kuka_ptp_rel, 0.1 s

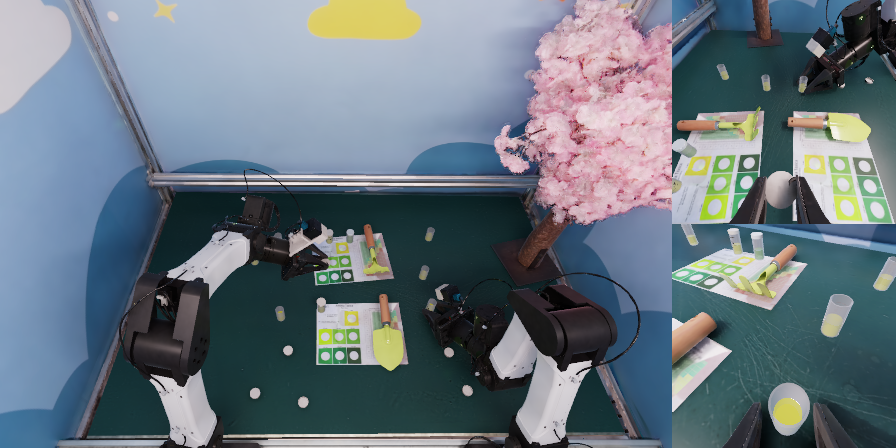R joints 10 111 14 71 -20 -11, 336 -192 16, 78 46 -42, 51 -86 1, 37. L joints -11 105 77 -33 58 57, 373 85 168, 8 -88 -47, -100 -9 1, 22. Camera -129 64 895, 65 -1 -76, 0 -100 1

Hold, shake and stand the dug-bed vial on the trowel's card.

R: PTP_REL {A1 -0.03, A2 -0.09, A3 0.00, A4 -0.03, A5 -0.08, A6 0.04}
R: GRIP(37.7)
L: GRIP(7.6)
